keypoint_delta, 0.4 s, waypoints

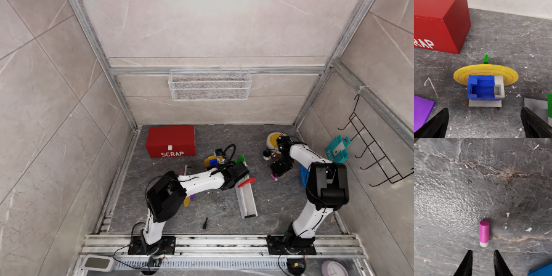R 378 845 447, 1 100 0, 85 -1 53, 26. L 52 778 452, -21 62 76, 97 1 26, 87. Camera 901, 0 77 64, 100 0 0

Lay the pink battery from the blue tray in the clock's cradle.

R504515506496501499504501504 L500500500504500501496500499
